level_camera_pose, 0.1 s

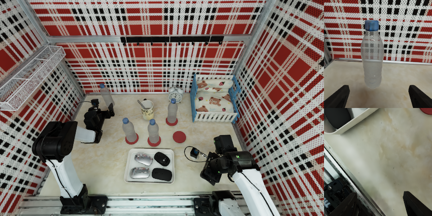R 201 673 184, -22 96 16, 54 -2 84, 65. L -374 665 572, -4 9 99, 100 -3 5, 85. Camera 796, 0 77 64, 100 0 0
R550668296478596516554498584065 L407666393496509599600497505085

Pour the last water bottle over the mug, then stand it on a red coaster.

L402666400491506599600500509086
